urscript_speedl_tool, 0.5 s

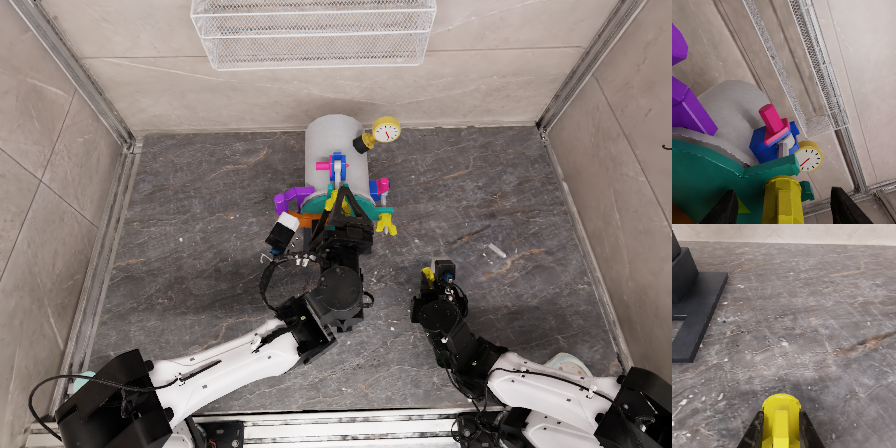R 197 764 262, -3 42 90, 100 -1 3, 21. L 5 546 316, -4 -2 100, 40 -92 -1, 54. Camera 838, 0 89 45, 100 0 0

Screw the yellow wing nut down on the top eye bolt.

speedl(in_tool([0.000, 0.000, 0.000, 0.00, 0.00, 0.00]), a=5) # right
rq_move(227) # right
speedl(in_tool([0.000, -0.001, 0.000, 0.01, 0.01, 0.00]), a=5) # left
rq_move(215) # left
